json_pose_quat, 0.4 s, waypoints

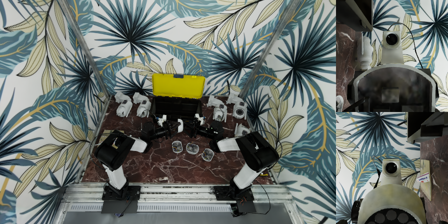R 333 -43 177, 38 92 -1, -2 0 -100, 79. L 317 -5 177, 33 -94 0, 0 0 100, 62. Camera -125 58 884, 62 0 -79, 0 -100 0
{"right": {"position": [0.333, -0.043, 0.177], "rotation": [0.691, -0.696, 0.146, -0.129], "gripper": 0.079}, "left": {"position": [0.317, -0.005, 0.177], "rotation": [0.698, 0.696, 0.122, 0.118], "gripper": 0.062}}

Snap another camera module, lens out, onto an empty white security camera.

{"right": {"position": [0.336, -0.037, 0.176], "rotation": [0.692, -0.696, 0.140, -0.134], "gripper": 0.080}, "left": {"rotation": [0.698, 0.695, 0.123, 0.118], "gripper": 0.050}}
